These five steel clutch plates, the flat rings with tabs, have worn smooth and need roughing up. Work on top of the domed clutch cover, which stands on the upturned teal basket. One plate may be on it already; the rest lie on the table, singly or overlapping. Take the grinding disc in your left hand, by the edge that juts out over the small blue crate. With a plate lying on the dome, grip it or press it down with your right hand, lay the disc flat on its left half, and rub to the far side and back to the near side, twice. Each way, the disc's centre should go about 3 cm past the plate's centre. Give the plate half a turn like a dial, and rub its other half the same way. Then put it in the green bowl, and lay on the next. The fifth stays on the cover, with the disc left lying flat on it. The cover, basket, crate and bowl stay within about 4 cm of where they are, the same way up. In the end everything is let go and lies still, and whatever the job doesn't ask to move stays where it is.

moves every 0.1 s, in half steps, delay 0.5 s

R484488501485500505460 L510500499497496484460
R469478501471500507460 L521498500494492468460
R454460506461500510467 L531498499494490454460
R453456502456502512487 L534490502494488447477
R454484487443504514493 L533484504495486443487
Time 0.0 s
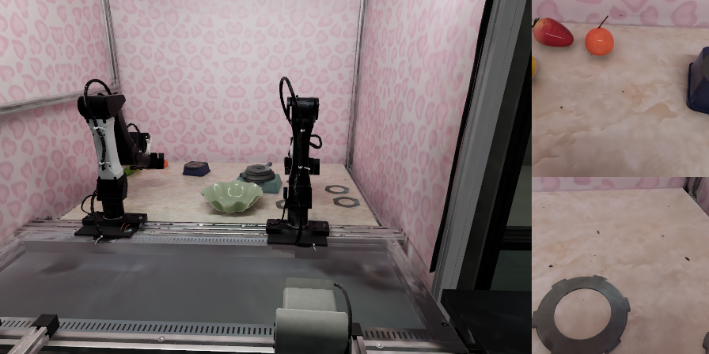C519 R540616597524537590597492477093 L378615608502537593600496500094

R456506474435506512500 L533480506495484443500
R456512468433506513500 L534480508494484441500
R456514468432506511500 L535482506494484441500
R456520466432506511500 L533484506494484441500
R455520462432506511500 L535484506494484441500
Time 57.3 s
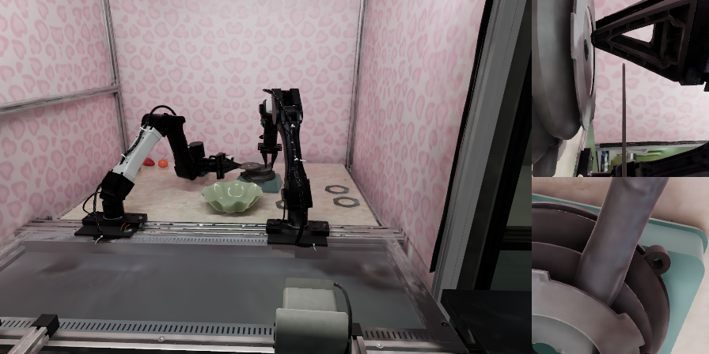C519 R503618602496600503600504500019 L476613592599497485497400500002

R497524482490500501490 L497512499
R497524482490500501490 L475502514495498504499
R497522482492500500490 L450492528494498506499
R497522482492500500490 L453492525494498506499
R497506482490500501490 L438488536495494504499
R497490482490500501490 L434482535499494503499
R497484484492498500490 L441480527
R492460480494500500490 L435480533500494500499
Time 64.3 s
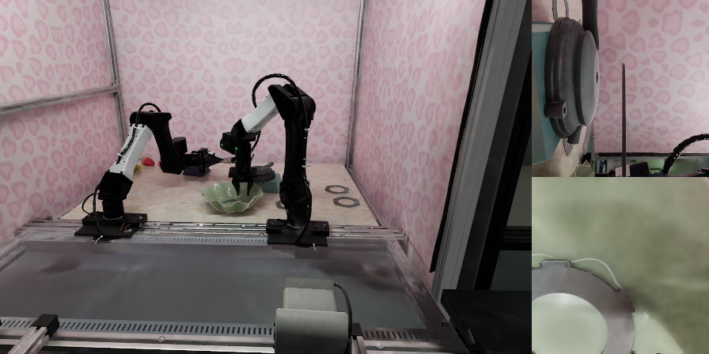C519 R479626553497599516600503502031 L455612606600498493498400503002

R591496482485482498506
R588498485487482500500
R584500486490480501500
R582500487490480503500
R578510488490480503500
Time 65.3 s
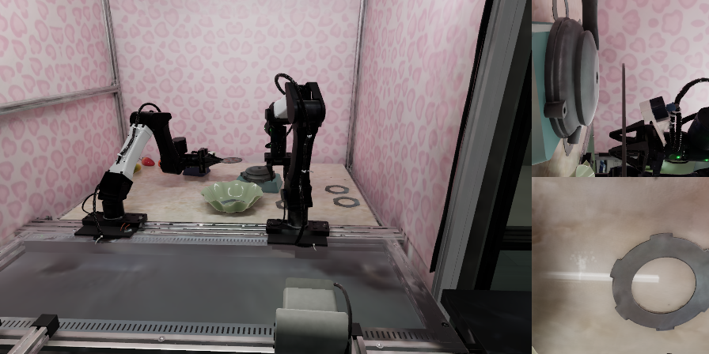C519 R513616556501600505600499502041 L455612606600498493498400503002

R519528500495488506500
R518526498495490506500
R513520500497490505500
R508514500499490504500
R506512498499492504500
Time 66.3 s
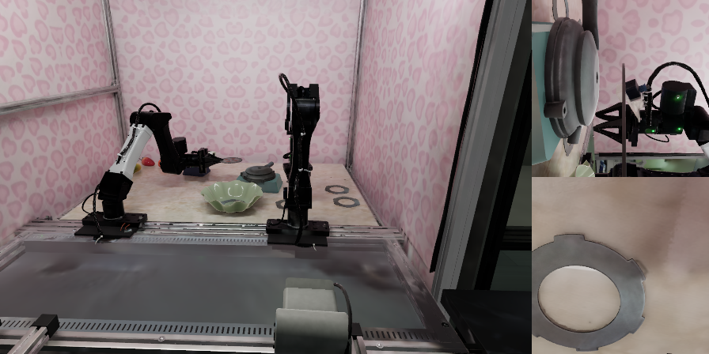C519 R530626555502600500599498510041 L455612606600498493498400503002

R496502495497496505500
R496500495497496505500
R496500493497498505500
R496500493497496505500
R494500494
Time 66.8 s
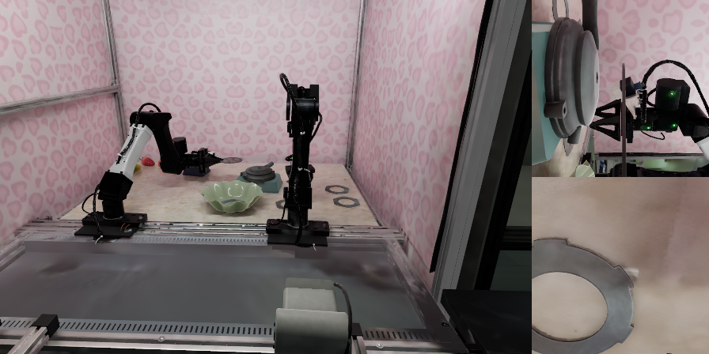C519 R532628555502600500599498511041 L455612606600498493498400503002

R494500494
R496500495
R499500496
hold
hold
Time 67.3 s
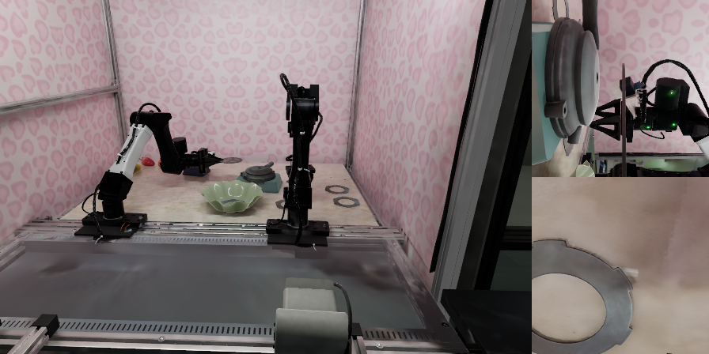C519 R532628556501600500599499512041 L455612606600498493499400503002

hold
hold
hold
hold
R500506500
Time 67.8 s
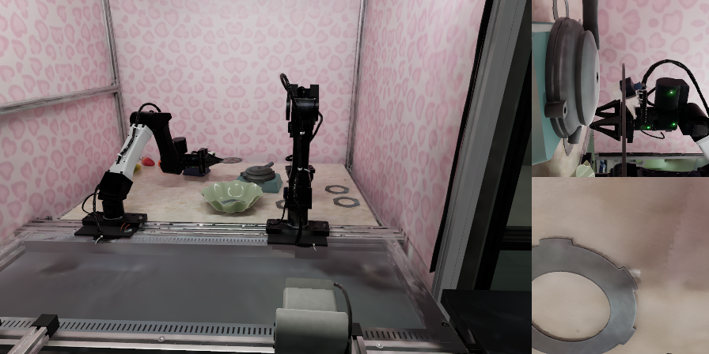C519 R532628555500600500599500514041 L455612606600498493499400503002

R500512500
R502516499
R503520501
R502518508
R504518511
R504518511
R504520511
R503520510
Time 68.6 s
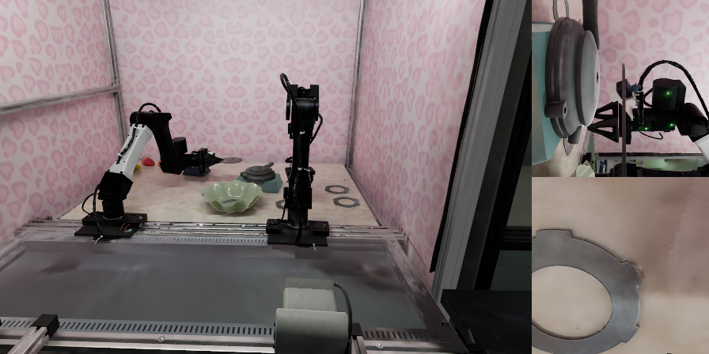C519 R531630554499600497599501514041 L455612606600498493499400503002

R504516511
R504516511
R502516512
R501518510
R501520510
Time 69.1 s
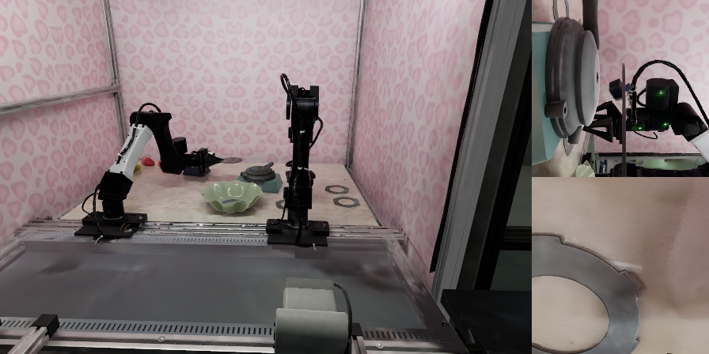C519 R532634554499600497599501513041 L455612606600498493499400503002

R501520510
R501520510
R501518510
R502518512
R502520512
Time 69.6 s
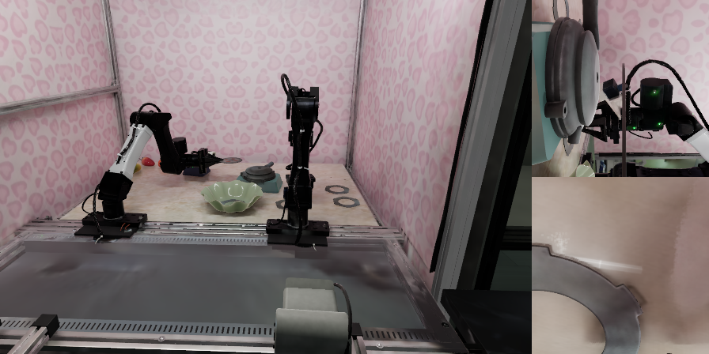C519 R532637554499600497599501513041 L455612606600498493499400503002

R500500500500500500500
hold
R500498500
hold
R501502502
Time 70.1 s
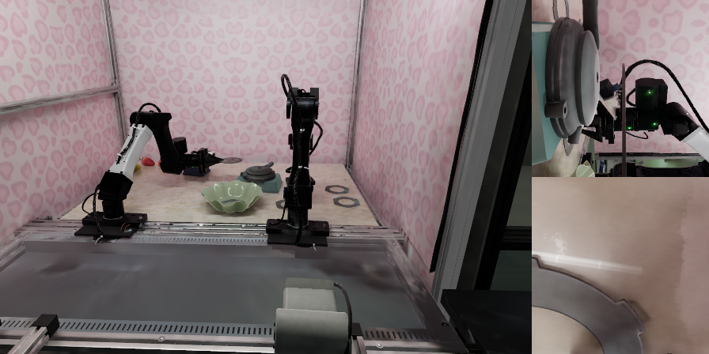C519 R532639554499600497599501513041 L455612606600498493499400503002

R501504502
R501504502502500499469
R501504502502500499469
R499504503500500500483
R500504500500500500490
R500504500499500498490
R500504500499500498490
R502472499499504498490
R502438499499508498490
R503400501500518500490
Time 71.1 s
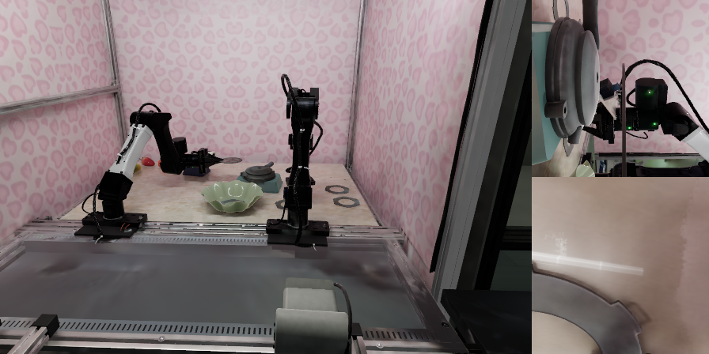C519 R532639554499600497599502513020 L455612606600498493499400503002

R503366510506526498490
R502362508506532498490
R498374494502534499490
R497418482496526499490
R498450480496518499490
R500472485498512501490
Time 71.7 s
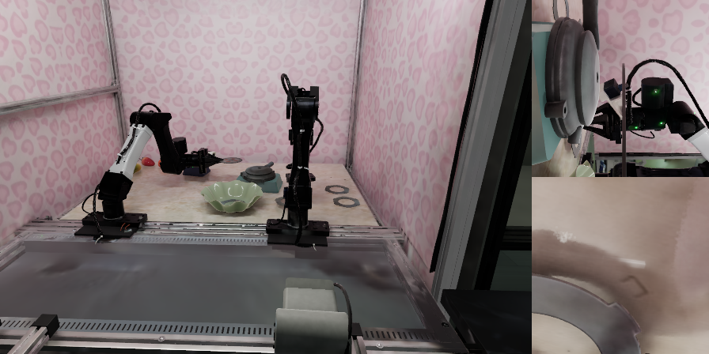C519 R532633554499600496599502510019 L455612606600498493499400503002

R501474496502508499490
R501476504506506498490
R500476506508504498490
R500478508508504500490
R502482508506502500490
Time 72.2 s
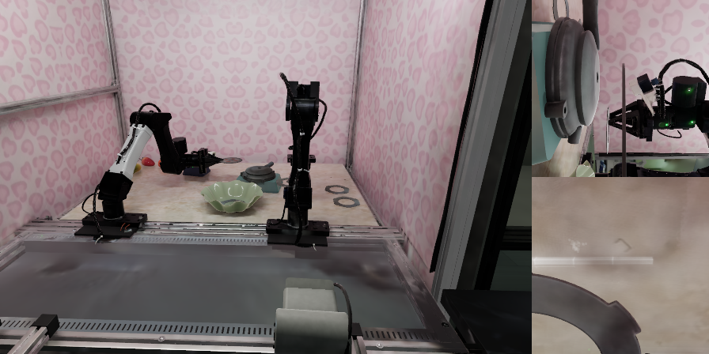C519 R532617554499600496600501496019 L455612606600498493499400503002

R501492504
hold
hold
hold
R485492526
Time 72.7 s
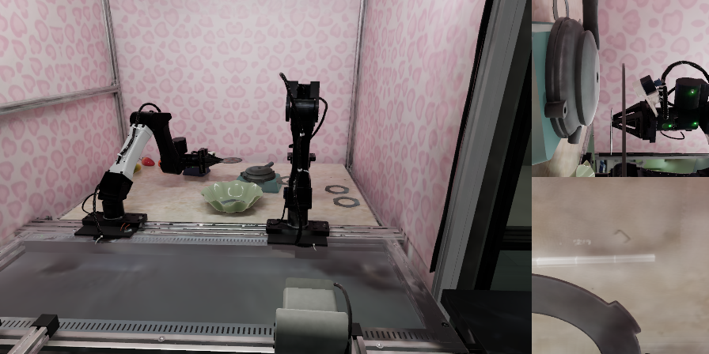C519 R532615554499600497600501494019 L455612606600498493499400503002

R469484549501500497490
R462482564
R457492570
R457502570497506499490
R454504573496506499490
R464506553
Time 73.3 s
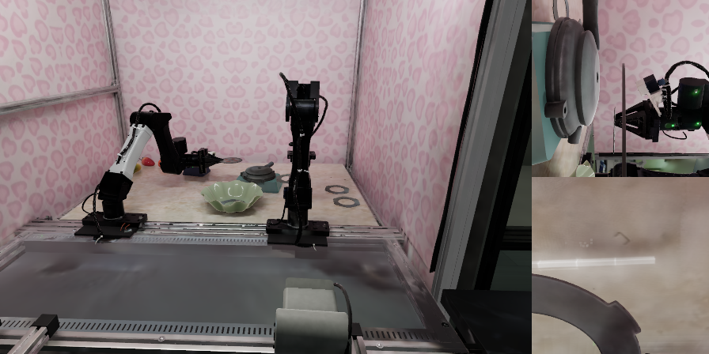C519 R531613555499600498600501493019 L455612606600498493499400503002

R466508553
R463508556497504497490
R453510571
R463512556
R466514553
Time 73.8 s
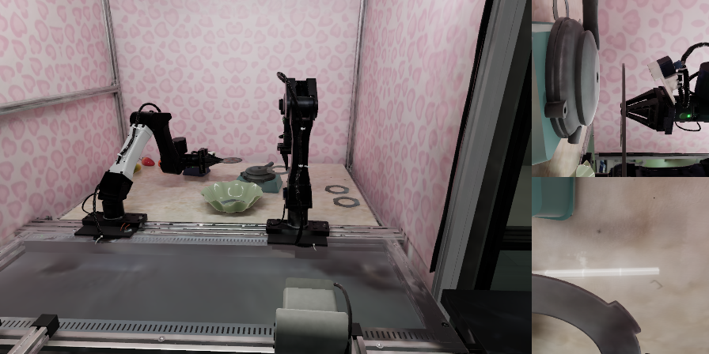C519 R522610571499600500600501494019 L455612606600498493499400503002

R465512555497504497490
R455512571
R464514551
R467520548494502495490
R467524548494502495490
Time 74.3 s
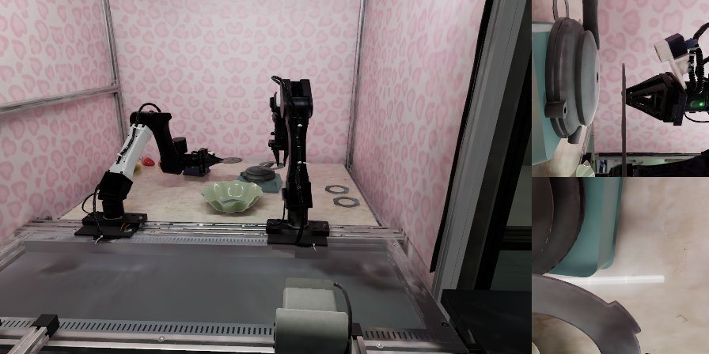C519 R515610583500600500600500493019 L455612606600498493499400503002

R467524548494502495490
R472542536494500495490
R481554521494500495490
R490556509496500499490
R495552506497500503490
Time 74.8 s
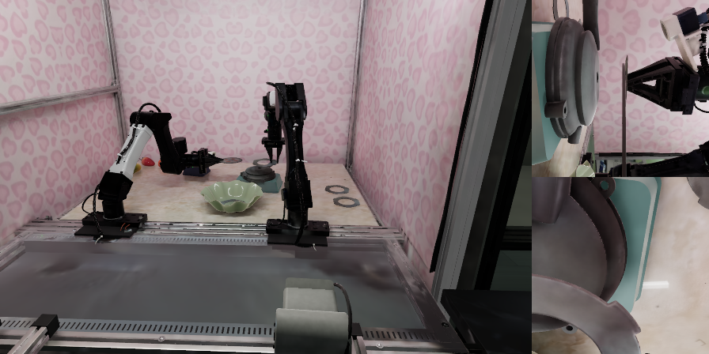C519 R508610595500600500600500492019 L455612606600498493499400503002

R497548497498500501490 L524498484
R495544491497500497490 L551498469500506500499
R496534493 L557498467
R495524497 L566500463500506500499
R495524497 L566500469500504500499
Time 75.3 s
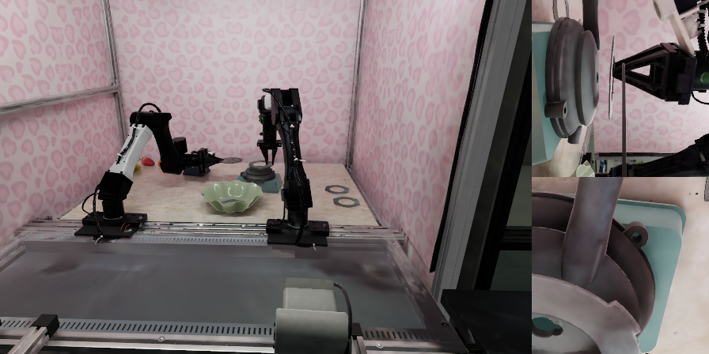C519 R504615601501600500600499491019 L455612606600498493499400503002

R495524497 L566502471500502500499
R495524497 L549502483
R495524497 L539516490
R496522499 L529528499497494499499
R495522497 L527532500497494499499
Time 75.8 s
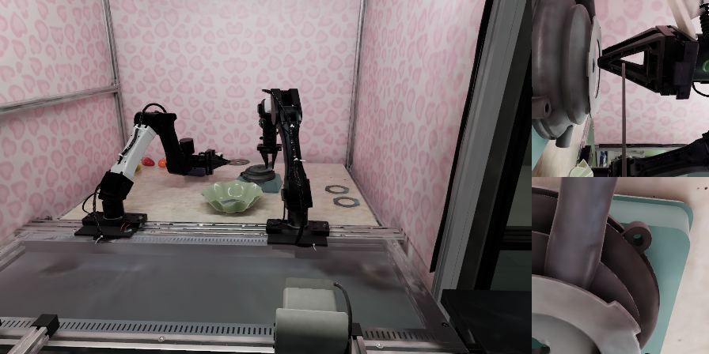C519 R504618600501600498600499491019 L464612600599498487499400503002

R495522497 L523528501499494498499
R495522497 L520510498
R495522497 L515502500
R495522497 L509506501502496499499
R496522499 L505512503
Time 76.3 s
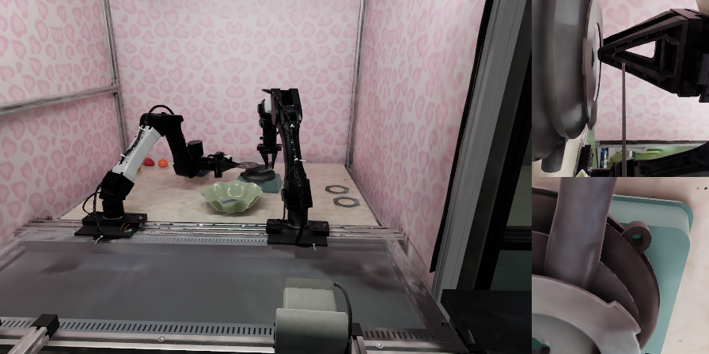C519 R504618600501600499600499490019 L473614595599498484499400503002

R496522499 L505516503501496502499
R497522497 L505522503499498504499
R497522497 L505526503497498505499
R497522499 L505524503495498506499
R496522499 L503524501494498506499
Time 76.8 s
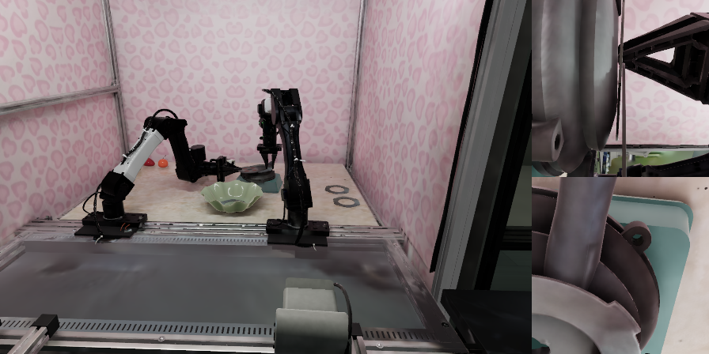C519 R504618600501600499600499490019 L476618594599498485499400503002

R497522499 L502522499491498505499
R496522499 L502522499489498505499
R496522499 L502522499489498505499
R496522499 L502522499489498505499
R496522499 L502522499489498505499
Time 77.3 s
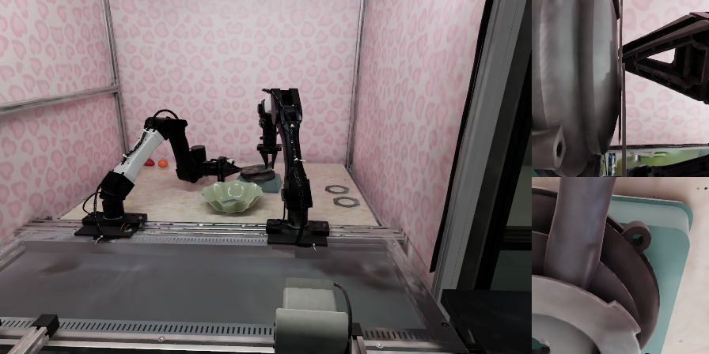C519 R504618600501600499600499490019 L476618595599498485498400499002

R497522499 L502522499491498505499
R497522499 L502520499489498505499
R496522499 L502520499489498505499
R496522499 L502520499489498505499
R496522499 L499508517496488501499
R497522499 L496496535501478496499
R496522499 L497498558499464496499
R496522499 L497502576495452497499
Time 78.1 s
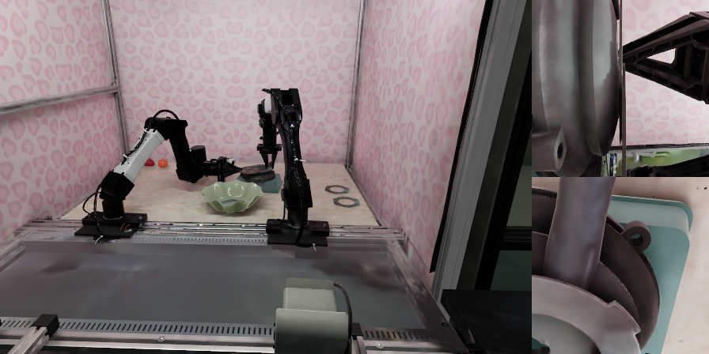C519 R504618600501600499599499490019 L476619595599498485498400498002

R496522499 L500502586495444497499
R497522497 L497502591493438498499
R497522497 L495502579494448500499
R497522497 L493502563494458500499
R497522497 L492502547491470499499
